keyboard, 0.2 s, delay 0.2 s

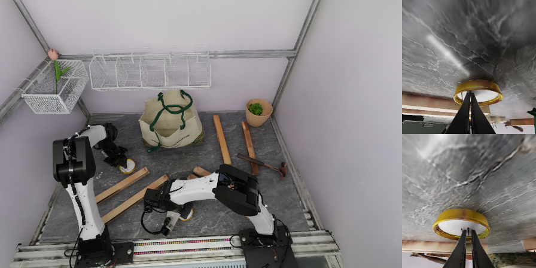R -63 833 275, 15 96 22, -86 2 50, 11. L -369 834 474, 23 96 -14, 51 0 86, 1. Camera 855, 1 77 64, 100 -2 0

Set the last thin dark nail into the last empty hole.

L> r6 x1
